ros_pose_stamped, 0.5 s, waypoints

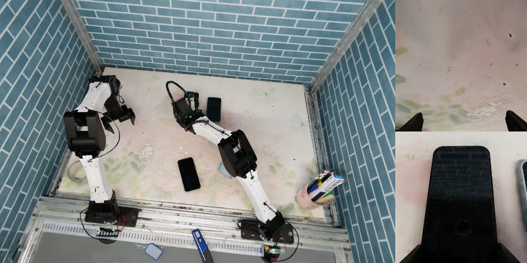R 498 52 25, 70 5 -72, 6 -100 -1, 75. L 362 335 73, -19 -13 -97, 56 -83 0, 89. Camera -128 -24 988, 48 3 -88, 10 -100 2
right_pose: {position: {x: 0.4981, y: 0.0525, z: 0.0246}, orientation: {x: -0.926, y: -0.027, z: -0.377, w: 0.015}}
right_gripper: {position: 0.0745}
left_pose: {position: {x: 0.3618, y: 0.3348, z: 0.0730}, orientation: {x: 0.949, y: 0.293, z: -0.112, w: 0.033}}
left_gripper: {position: 0.0888}

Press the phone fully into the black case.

right_pose: {position: {x: 0.5041, y: 0.0571, z: 0.0233}, orientation: {x: -0.921, y: -0.017, z: -0.388, w: 0.013}}
right_gripper: {position: 0.0642}
left_gripper: {position: 0.0901}
